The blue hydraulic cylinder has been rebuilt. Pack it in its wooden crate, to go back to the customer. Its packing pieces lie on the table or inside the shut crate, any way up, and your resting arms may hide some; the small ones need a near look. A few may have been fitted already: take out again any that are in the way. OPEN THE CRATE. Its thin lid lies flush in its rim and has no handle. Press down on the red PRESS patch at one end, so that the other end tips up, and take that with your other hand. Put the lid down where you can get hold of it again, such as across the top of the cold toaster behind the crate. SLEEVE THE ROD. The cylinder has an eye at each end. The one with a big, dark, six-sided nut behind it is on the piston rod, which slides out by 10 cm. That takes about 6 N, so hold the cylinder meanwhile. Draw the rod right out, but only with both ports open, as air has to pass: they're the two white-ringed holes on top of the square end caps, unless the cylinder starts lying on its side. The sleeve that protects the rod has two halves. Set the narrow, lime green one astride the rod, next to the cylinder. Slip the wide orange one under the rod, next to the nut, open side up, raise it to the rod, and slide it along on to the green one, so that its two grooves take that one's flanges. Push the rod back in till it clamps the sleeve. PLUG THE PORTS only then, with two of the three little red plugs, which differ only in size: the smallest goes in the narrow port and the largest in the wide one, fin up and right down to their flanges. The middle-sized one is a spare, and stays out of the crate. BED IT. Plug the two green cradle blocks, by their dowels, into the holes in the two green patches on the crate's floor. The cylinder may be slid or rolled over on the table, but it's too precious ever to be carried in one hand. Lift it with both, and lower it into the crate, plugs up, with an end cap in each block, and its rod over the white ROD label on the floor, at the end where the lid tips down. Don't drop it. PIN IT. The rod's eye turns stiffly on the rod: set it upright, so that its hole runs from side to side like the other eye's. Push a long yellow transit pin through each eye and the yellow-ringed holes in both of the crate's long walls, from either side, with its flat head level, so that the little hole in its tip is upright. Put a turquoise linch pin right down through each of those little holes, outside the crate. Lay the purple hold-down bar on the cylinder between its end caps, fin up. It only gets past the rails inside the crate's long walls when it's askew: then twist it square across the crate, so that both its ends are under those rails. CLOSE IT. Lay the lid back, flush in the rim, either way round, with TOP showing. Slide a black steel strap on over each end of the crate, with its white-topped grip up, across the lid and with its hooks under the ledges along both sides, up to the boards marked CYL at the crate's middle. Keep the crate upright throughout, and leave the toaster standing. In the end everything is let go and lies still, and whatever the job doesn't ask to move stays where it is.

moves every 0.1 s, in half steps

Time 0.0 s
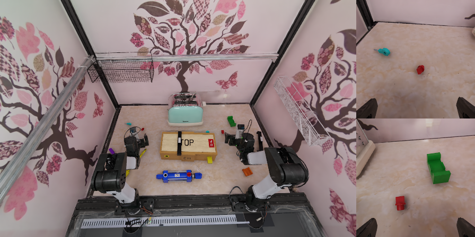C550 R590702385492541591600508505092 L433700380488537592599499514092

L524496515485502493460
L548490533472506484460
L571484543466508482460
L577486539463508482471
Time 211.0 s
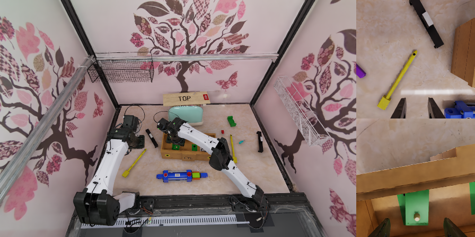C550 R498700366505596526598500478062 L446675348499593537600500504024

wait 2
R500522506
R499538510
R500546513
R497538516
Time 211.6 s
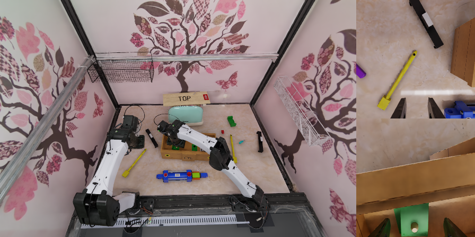C550 R498706365508597524598498478062 L446674348499593537600500504024

R496528515
R495520512
R495510512
R494500510
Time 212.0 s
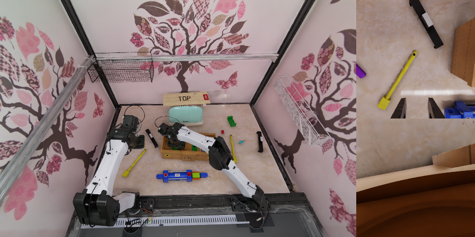C550 R499712366508597524597498478062 L446674348499593537600500504024

R495498512
R497502510
R499506510
R501508508
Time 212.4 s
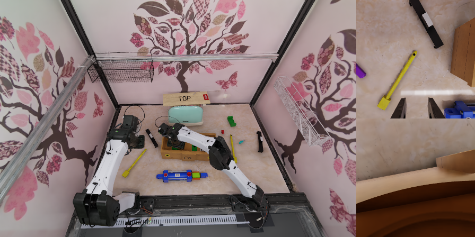C550 R498712367506596526597500478062 L446674348499593537600500504024

R502508507
R502508504
R503506503
R503506503
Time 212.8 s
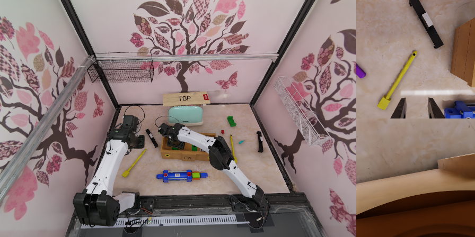C550 R498712367505596527597501478062 L446674348499593537600500504024

R503506503
R503506503
R503506503
R504506501
R503506500
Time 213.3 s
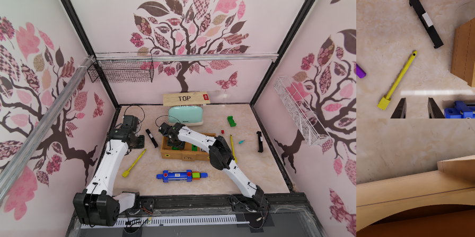C550 R498712368505596526598501478062 L446674348499593537600500504024

R501506498
R501506498
R501506498
R501506498
R501506498
R501506498
R501506498
R501504498
R501504498498500499463 L500500500500500500527
R501506498500500497463 L500500500500500500527
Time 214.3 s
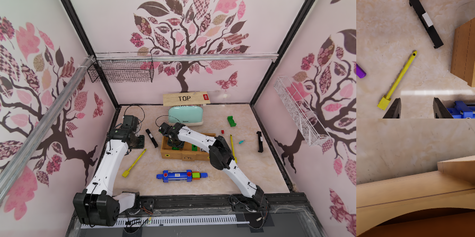C550 R498712368505596526598501478041 L446674348499593537600500504044

R501504498498500499480 L500500500500500500515
R501504498498500499490
R501504498498500499490
R501504498498500499490
R501496498
R501486498
R501478493
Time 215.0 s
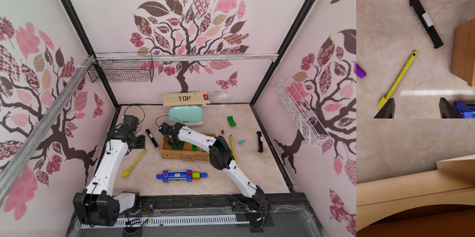C550 R498712367505597525598500478036 L446674348499593537600500504051

R499470489
R496462486
R493454484
R492448485507502504490
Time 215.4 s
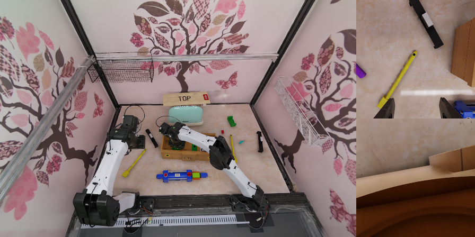C550 R500712366508597522598497478036 L446674348499593537600500504051

R489440488509502508490
R485428490512502510490
R485420493513500513490
R485408496516500516490 L519502524509496486500
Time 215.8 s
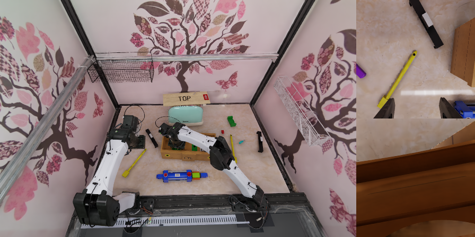C550 R500710364508597522597497478036 L446674348499593538600499504051

R486400498517500517490 L540502549519492474500
R488412498516500516490 L535502548518494476500
R490418497515502513490 L546506557520492470500
R491420498515502513490 L555510565522492464500
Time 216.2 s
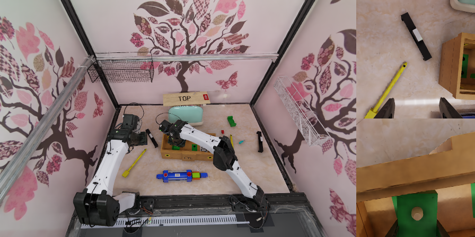C550 R499703364504597525597502478036 L450673355508588547599488507051

R493416496515500513490 L569510573524492455500
R491406498517500514490 L575504579527492449500
R493400499517500517490 L579492577527494447500
R491400498519500518490 L583484575528496445500
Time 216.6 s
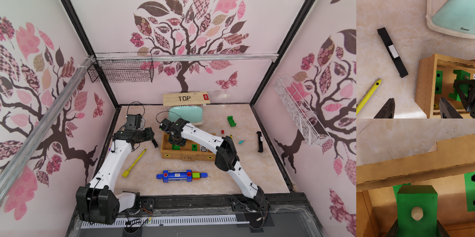C550 R500698364502596527597505478036 L460673364524578558594466508051

R494400498517500517490 L584478568526498444500
R498402496518500515490 L584476562525502442500
R513396485515502513490 L578474553522504443500
R528386476514502512490 L576472546521506444500
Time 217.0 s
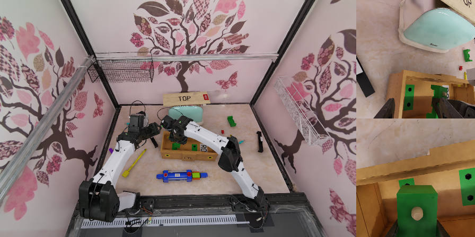C550 R501689363498595530597509478036 L470669372542563566582442504051

R533392473512502510490 L565474534517508454500
R541394467511502512490 L560474524513510459500
R546400463509502511490 L556474521514512462500
R552402460508502509490 L557478516512512461500
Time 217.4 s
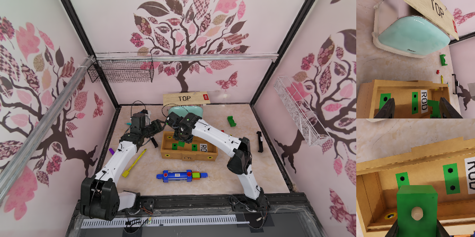C550 R507678359495595531597512478036 L478665375555549568569428497051

R534416471508502509490 L545488512509510471500
R536416470509504518490 L546486507507512470500
R538416467509504523490 L549478504509516468500
R542408462508506528490 L552478500508518465500
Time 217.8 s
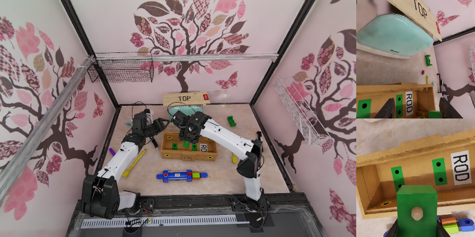C550 R514670353493595531596515478036 L484662376564538567558419491051

R532394474512508544490 L560476490509522461500
R521396484513510556490 L565470481510528456500
R511410491514510561490 L567466473510532454500
R494412498514508567490 L566462464510536454500
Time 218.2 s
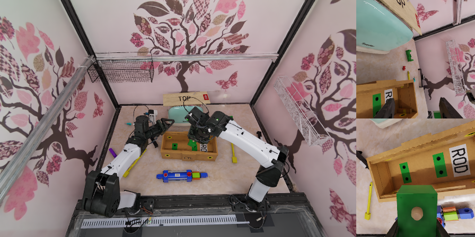C550 R520659349475591533590534474036 L492658373577522560539410483051

R482414503518504569490 L563462453509538458500
R478412505519502571490 L558462447509540461500
R475406505521500572490 L553464437510542464500
R475398505524498575490 L549468429508544465500
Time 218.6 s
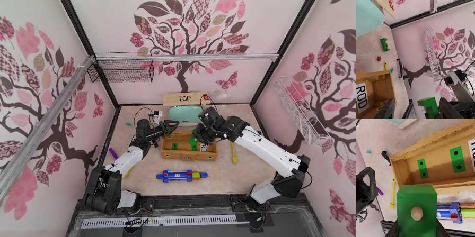C550 R521654348453581536577557473036 L500654366589505546518405476051

R476394504526496574490 L535478446506534477500
R479390500528494573490 L521484465507522485500
R483386496531492573490 L510490482506512492500
R485382493533490572490 L506502490504508495500
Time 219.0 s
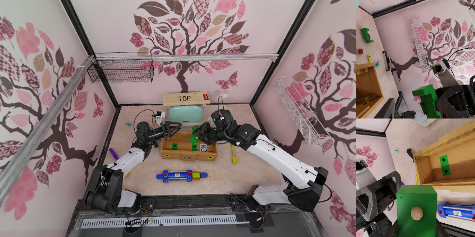C550 R522648347433563540559577477036 L503650362593497536508404472051

R493380486536488572490 L505510491
R496376483539486572490 L505512494
R500378479542482569490 L504512495
R501380474546480567490 L503508497
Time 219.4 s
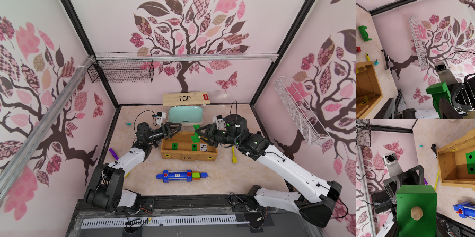C550 R523642344418540542538592487036 L504651361594496534506404472051

R502388473550478565490
R502392470551478564490
R499404476554476561490
R497414482558476559490
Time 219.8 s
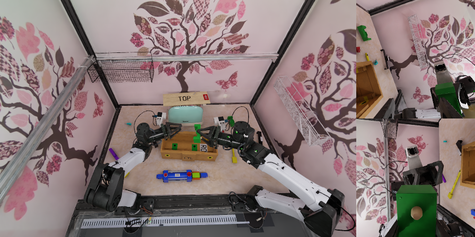C550 R524640343409516538518598502036 L504651361594496534506405471051

R491436495559478552490
R486452504558480546490
R477466515549484538490
R478476520542488530490
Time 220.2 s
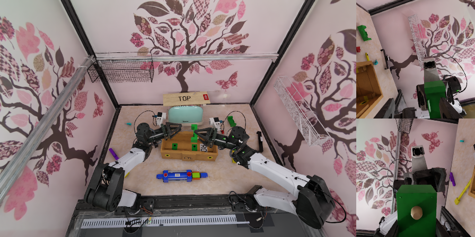C550 R520647348405500532505599514036 L504651361594496534506404471051

R479474519538492526490
R489462509535494524490
R493464505530496523490
R496466502529498522490
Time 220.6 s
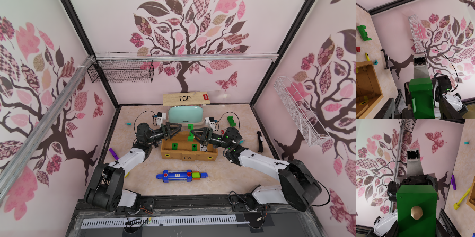C550 R517652352404494529500598520036 L504651361594496534506404471051

R495474503524498518490
R496478502521498515490
R498472499521498515490
R500468497521500515490
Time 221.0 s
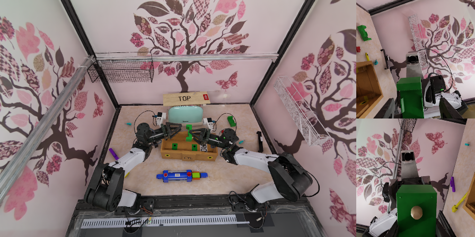C550 R515656354404492528498598522036 L504651361594496534506404471051

R503468497520500514490
R503468497518500513490
R501470498518500513490
R501474498515500513490
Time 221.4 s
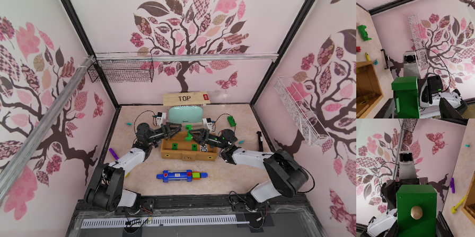C550 R514658355404491528498597523036 L504651361594496534506404471051

R503470497515500513490
R504464493515500513490
R505458491517500511490
R505458491517500511490
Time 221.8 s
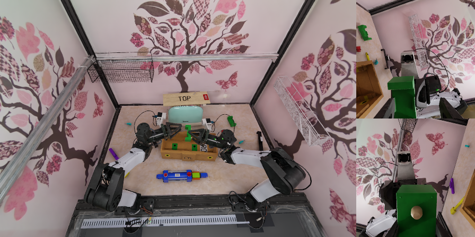C550 R514659356404490528497597523036 L504651361594496534506404472051

R505460491515500510490
R505460491515500510490
R505464491515500510490
R504468493511500509490
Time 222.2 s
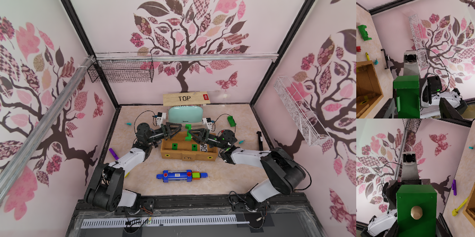C550 R514656355405487528495596527036 L504651361594496534506404472051

R505476494508500506490
R504484495
R503490497
R501496498
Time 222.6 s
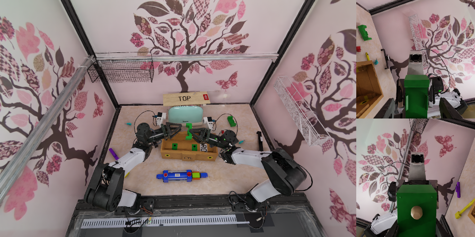C550 R515653355405484527492595530036 L504651361594496534506404472051

hold
hold
hold
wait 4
L517498504500498500511
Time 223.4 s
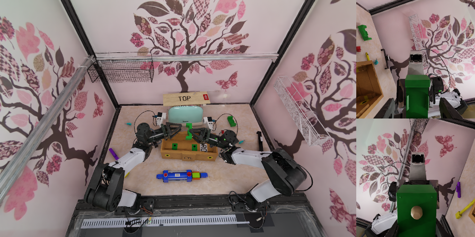C550 R515653355405484527492595530036 L504651361594496534506404472054

L530496507502498501511
L538494511503498500506
L524488518506494500500
L518478523507494498500
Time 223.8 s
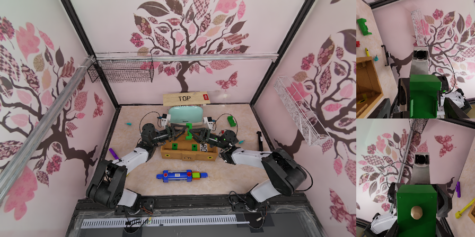C550 R515654355405484527492595530036 L510654360595498532507404474061

L515472520508494496500
L517470520508496496500
L514474517507496498500
L513472516508496496500
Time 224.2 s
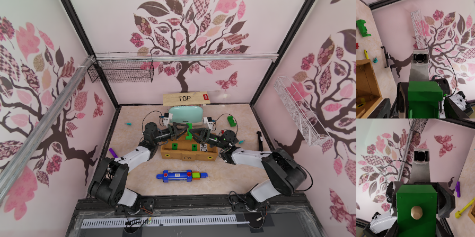C550 R515654355405484527493595529036 L512654361595498532507404474061

L513474516507496498500
L516474516507496498500
L513474516507496498500
L507476514507496498500
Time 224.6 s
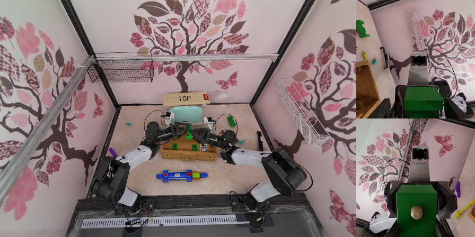C550 R515654355405484527493595529036 L514653362595498533507404473061

L501478514507496498500
L500478513507496498500
L501478511505496497500
L501476511505496497500
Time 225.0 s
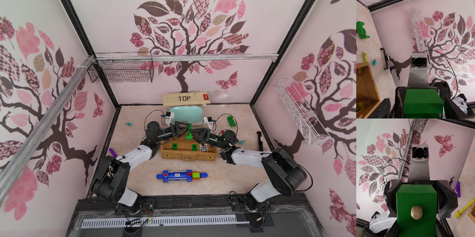C550 R515654355405484527493595529036 L515653363594498533507404473061

L501480508505498497500
L499488504
L499496502
hold
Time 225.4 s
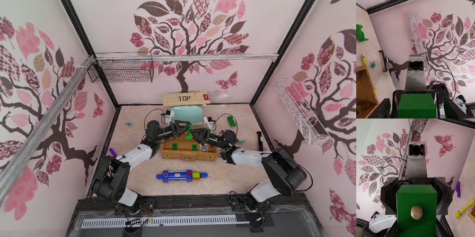C550 R515654355405484527493595529036 L515651364594497534507404471061

L500496500
L500496500
hold
hold
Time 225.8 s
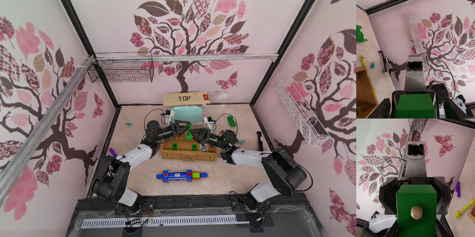C550 R515654355405484527493595529036 L515651364594496534506405471061

hold
L500500500500500500468
L500500500499500502468
L500500500499500502483
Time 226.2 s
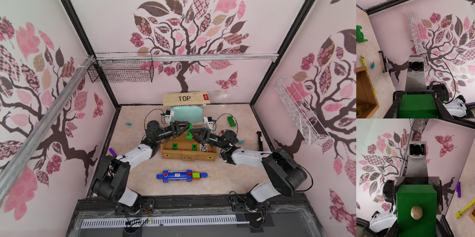C550 R515653355405484527492595530036 L515651364594496534506405471036

L498498499500500500494
L498498499500500500494
L498498499500500500494
L500498497500500500504
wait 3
R499502502500500500514 L498498499500500500490
R499502502500500500514
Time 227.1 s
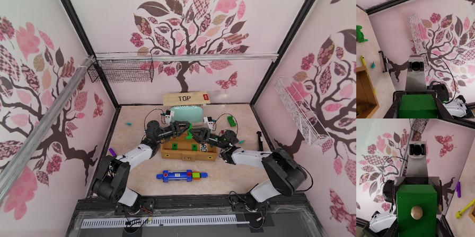C550 R515653355405484527492595530043 L515651364594496534507405471036

R499502502500500500511
hold
L501496498
L501496498
R509502495 L493496496
R520502488500498500500 L484494494
R538512485 L487492503497496503490
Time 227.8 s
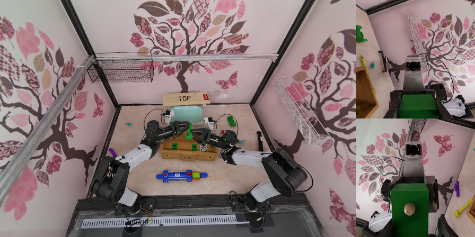C550 R516655354405484527493595529049 L514650363594496534507405471036

R549512481500498497500 L491492514492494509490
R558504465501500493500 L509498539487486515490
R559488445505500491500 L524504562484482523490
R551476439506500492500 L531522565479480525490
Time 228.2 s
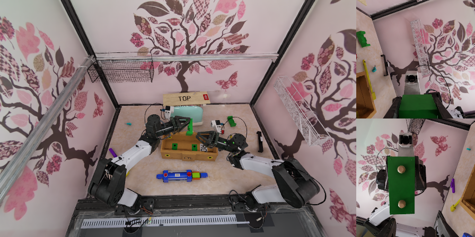C550 R526654349405486529495595530049 L516644368592501539512404474036

R545500459514504480500 L542560569473478535490
R541538482514510468500 L546594570467476543490
R528552498509510468500 L532590555471480538490
R527564505512510463500 L528590547474482541490
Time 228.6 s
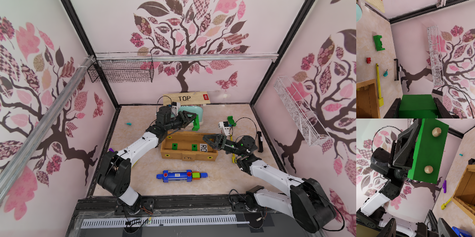C550 R533654346406493533507592539049 L523649377587519546528405486036

R529570512518510460500 L527592543474482546490
R538576516523510454500 L533594541476484553490
R542578515527506449500 L532604530477486559490
R543584508527500447500 L520614517476488563490
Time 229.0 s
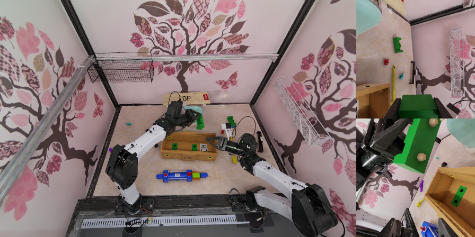C550 R540665349409510540529584545049 L530655382578540549548412495036

R544584503525496445500 L512616510477488564490
R548578496527490447500 L502614501480492567490
R549572491528486448500 L498610493482494568490
R532546487521486463500 L489592491485496552490
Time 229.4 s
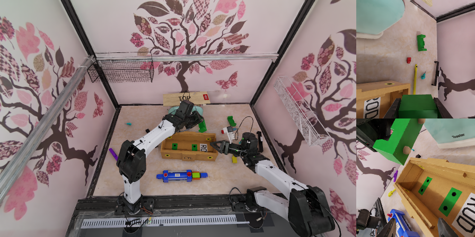C550 R548678350414529542549570552049 L533664383563561548569428502036

R531544479520480464500 L485588487485498552490
R536546473521476463500 L483590483487500557490
R547548469522472461500 L484588482487502562490
R547552459522468461500 L483590473486504567490
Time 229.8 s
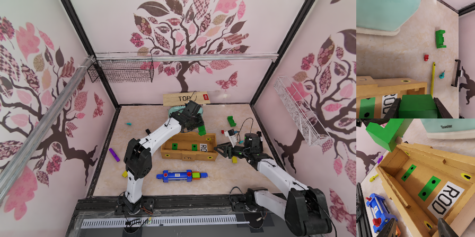C550 R556686348418542539557554562049 L534670381548575546583445504036

R543546452520464467500 L474590465486506569490
R539538447519460471500 L467586465488508571490
R534528453518460479500 L463582464488508568490
R531520460518460484500 L464576465489508563490
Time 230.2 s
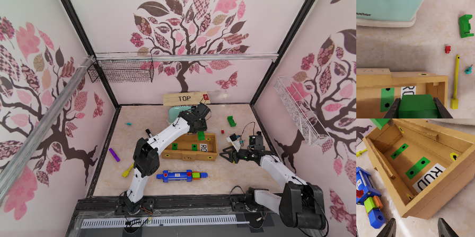C550 R564693344422553533556539573049 L533676376529586543595468501036

R514510468514468493500 L467564475490506549490
R507506482508474499500 L467560480491504542490
R501502493507480504500 L468556486493504536490
R503502505505484504500 L473554488493504533490
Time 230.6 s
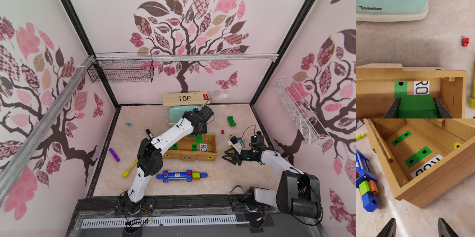C550 R568697343421555527550533580049 L531679374517590541598482499036

R503500505505488507500 L479554488493504530490
R500496506505488507500 L482552487493504528490
R500496506502490507500 L483550489494502526490
R499494504502490507500 L482548490494502526490
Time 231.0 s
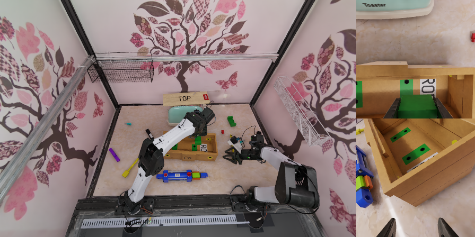C550 R569699345421556525547530583049 L530681372512591541599489497036

R500494506501492508500 L482548490494502526490
R499494502501494508500 L484546492494502523490
R496490499498496509500 L485542493493502520490
R493486496498496509500 L487538494493502518490
